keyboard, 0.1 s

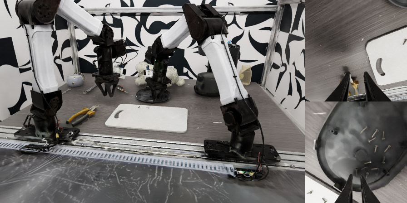R 17 367 926, -12 97 21, 86 -1 51, 15. L -189 325 848, 1 100 1, 85 0 -53, 27. Camera 393, 0 39 92, 100 0 0

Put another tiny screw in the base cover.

R> d5 r15 s2 e1
